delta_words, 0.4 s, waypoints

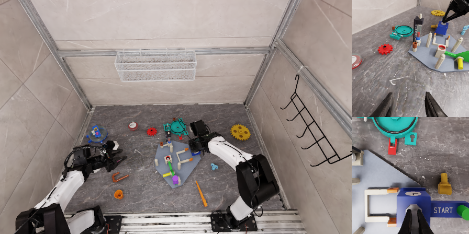R 103 808 462, -12 89 43, 96 -1 29, 9. L -276 761 383, 72 43 55, 61 -1 -79, 40. Camera 896, -1 77 64, 100 1 0

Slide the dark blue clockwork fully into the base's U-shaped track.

R left 2 down 16 near 11 tipnear 1 ccw 2 close 9 L tipaway 0 close 1
